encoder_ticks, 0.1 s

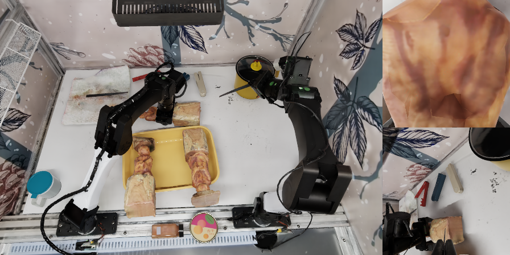R joints -10 81 73 -35 -31 36, 401 -284 261, 71 41 -57, -19 -67 -72, 1. L joints -34 146 132 -72 -8 -117, 435 38 27, 14 9 -99, 98 -12 13, 78. Camera -129 -45 883, 50 -3 -86, -4 -100 1
1936,2969,2880,1654,1696,2452,1,1663,3712,3555,1234,1956,718,78

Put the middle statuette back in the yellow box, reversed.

1936,2969,2880,1654,1696,2452,0,1666,3704,3629,1146,1969,722,36
